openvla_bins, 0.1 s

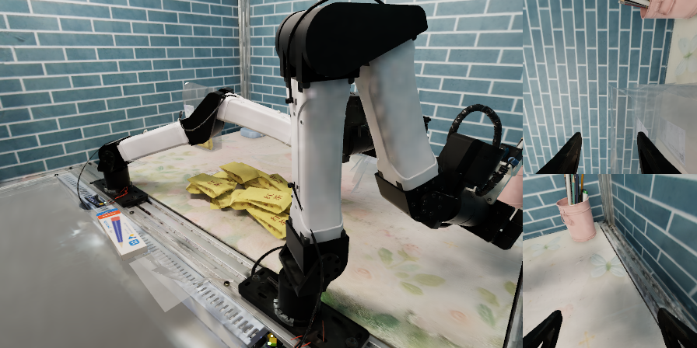R 412 71 560, 80 16 58, 48 42 -77, 92. L 324 -107 738, 81 -23 53, 2 92 38, 55. Camera 377, 0 -92 -39

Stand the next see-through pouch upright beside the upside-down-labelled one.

128 128 128 128 128 128 255 128 128 128 128 128 128 150
